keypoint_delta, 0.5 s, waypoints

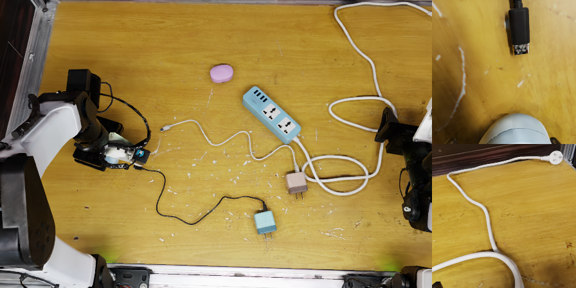R 419 705 307, 13 32 94, 99 7 -16, 95. L -258 773 248, -1 100 0, -32 0 -95, 64. Camera 793, -1 95 33, 100 1 0

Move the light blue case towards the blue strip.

L499504497509500523493501473
